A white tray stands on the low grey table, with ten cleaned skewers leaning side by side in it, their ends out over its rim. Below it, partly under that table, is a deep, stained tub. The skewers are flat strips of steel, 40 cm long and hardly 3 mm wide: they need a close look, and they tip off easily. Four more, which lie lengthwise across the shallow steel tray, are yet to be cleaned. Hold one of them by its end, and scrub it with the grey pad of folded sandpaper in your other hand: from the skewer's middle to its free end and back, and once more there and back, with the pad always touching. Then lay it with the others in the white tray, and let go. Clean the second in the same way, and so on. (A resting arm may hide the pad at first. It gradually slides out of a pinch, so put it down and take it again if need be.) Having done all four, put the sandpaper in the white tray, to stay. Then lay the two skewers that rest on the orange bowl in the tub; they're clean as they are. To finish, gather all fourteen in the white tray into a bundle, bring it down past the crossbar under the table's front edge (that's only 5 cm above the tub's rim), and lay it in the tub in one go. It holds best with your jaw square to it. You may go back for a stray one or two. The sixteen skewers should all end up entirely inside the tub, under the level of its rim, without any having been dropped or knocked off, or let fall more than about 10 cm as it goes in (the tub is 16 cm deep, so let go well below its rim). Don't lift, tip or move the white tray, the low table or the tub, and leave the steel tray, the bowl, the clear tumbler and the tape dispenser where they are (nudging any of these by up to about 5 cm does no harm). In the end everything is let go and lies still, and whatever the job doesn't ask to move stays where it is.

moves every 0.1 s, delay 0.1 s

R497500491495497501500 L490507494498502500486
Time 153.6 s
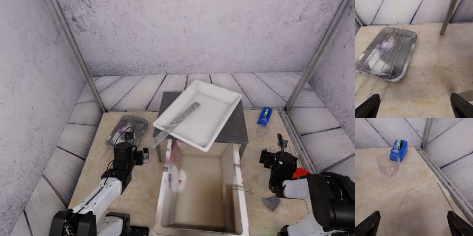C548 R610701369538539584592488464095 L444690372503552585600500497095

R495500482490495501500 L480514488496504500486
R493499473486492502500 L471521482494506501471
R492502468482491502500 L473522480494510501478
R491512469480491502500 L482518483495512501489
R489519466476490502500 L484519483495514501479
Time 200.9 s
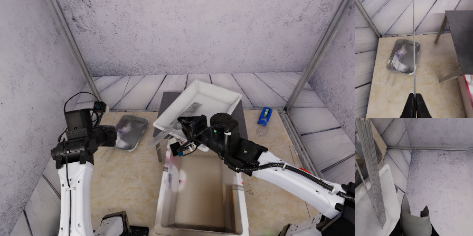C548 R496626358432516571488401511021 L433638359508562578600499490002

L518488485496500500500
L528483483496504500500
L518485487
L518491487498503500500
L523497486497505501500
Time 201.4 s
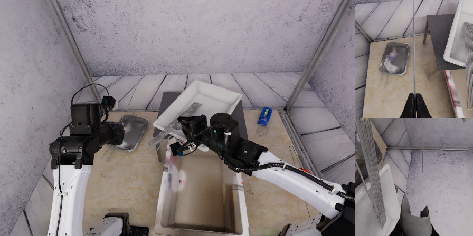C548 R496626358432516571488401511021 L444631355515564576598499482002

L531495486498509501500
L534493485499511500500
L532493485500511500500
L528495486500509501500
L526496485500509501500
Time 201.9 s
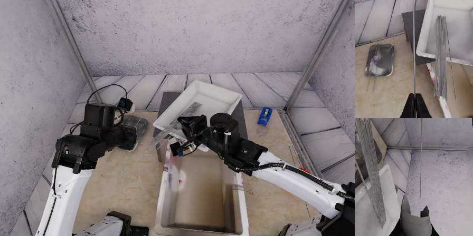C548 R496626358432516571488401511021 L459629348530566569592498462002

L522496486500508500500
L518496488500507500500
L513496491501505500500
L510496492501504500500
L508497493501503500500
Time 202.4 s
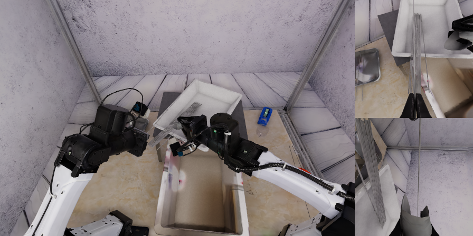C548 R496626358432516571488401511021 L470629342541566563585498447002

L506496494501502500500
L505496495502502500500
L503496496
L503496496502501500500
L503496496502501500500
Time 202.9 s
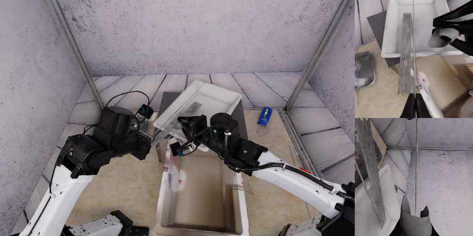C548 R496626358432516571488401511021 L474629339545567559580498441002

L502496497
L500496498
L498496500
L496496501502497499500
L496496501502497499500
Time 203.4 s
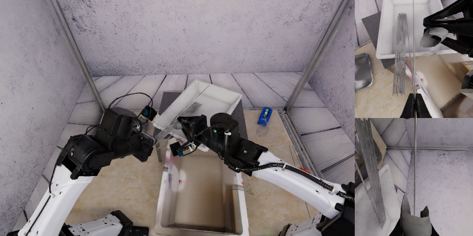C548 R496626358432516571488401511021 L476629338547567558578499438002

L496496501502497499500
L496496501502497499500
L496496501
L497497501
L499498501
hold
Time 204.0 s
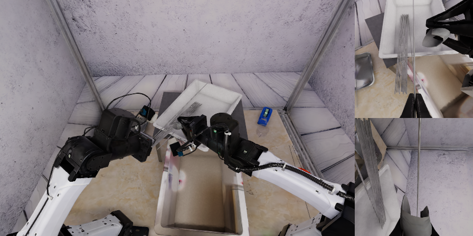C548 R496626358432516571488401511021 L475628338546566560580499440002

hold
hold
hold
hold
hold
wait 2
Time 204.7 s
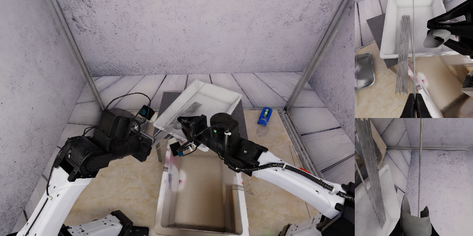C548 R495626358432516571488401511021 L475628338546565560580499440002

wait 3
R501498500
R501496500 L501501500
R500496500 L502501499499501501500
R500498500 L502501499499502501500
L504500497499503501500
R500504500 L505499495500504500500
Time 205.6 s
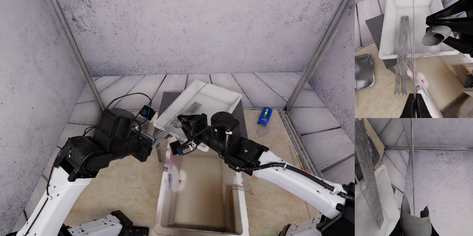C548 R496624358432515572490401510021 L475628338546565560580499440002

R500504500 L509499491500506500500
R500504500 L511499489500507500500
R500504500 L512499488500508500500
R500504500 L511499488500508500500
R501503501 L510499489500507500500
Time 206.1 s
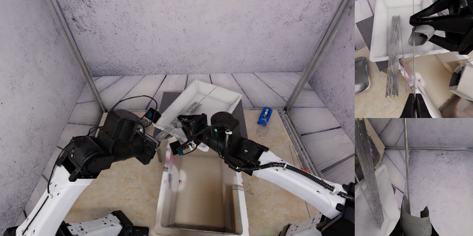C548 R496624358432515571489401511021 L479629335550566556575500434002

R502501502 L511499487500508500500
R505499506 L508500489499506500500
R509497509 L505500491498505500500
R512496513 L503501493498504500500
R518496518 L502501493498504500500
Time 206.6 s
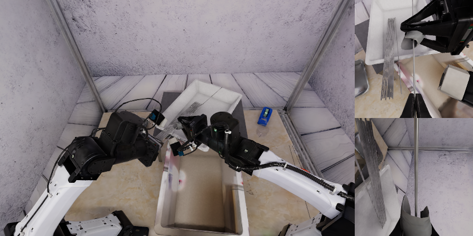C548 R496626358431518570487402512021 L482628334552565556573501431002

R526496527 L502501493498504500500
R532496533 L502501493498504500500
R529496529 L502501493498504500500
R528496529 L502501493498504500500
R527498530 L501502494498503500500
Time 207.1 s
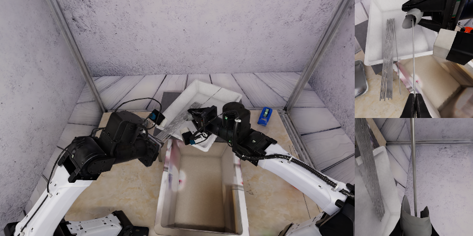C548 R506625367432517571489401513021 L482628333553565555572500431002

R531500535 L500503495498503501500
R534501538 L500504495498502501500
R535501538 L500503496
R533500536 L499503497
R533500535 L500503497
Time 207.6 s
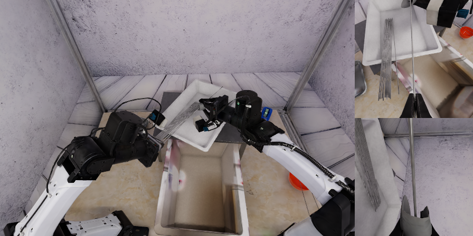C548 R517624380431516571490401513021 L482628333554565554571499430002

R533500535 L500503498
R533500534 L500502498
R527500528 L500502499
R522500523 L499502499
R509499509
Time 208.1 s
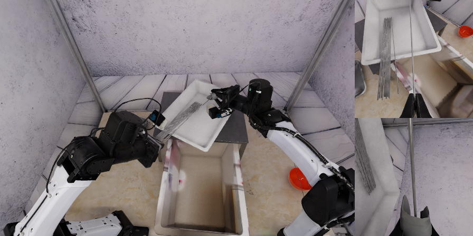C548 R530625393432517571490401514021 L482628332554565553571499429002

R500499499
R488499486
R480499476
R476499471
R472494465 L503499504
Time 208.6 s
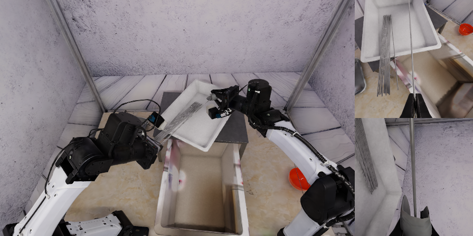C548 R528627392433519572489402515021 L481629331553567552571499429002

R470491463503500501500 L505496505502500498500
R470492463503500502500 L505495505503500498500
R470493463502500502500 L505496505502500498500
R470494464502500503500 L505496505502500498500
R471494465502500503500 L505496505
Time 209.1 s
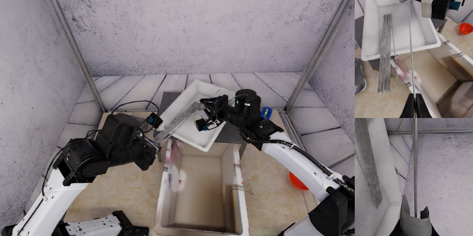C548 R516626380433519572487402514021 L480628330553567552570499429002

R470496465502500503500 L505497505
R468496464 L504497504
R471497467 L503498503
R477497474 L502498502
R483498479 L502498501
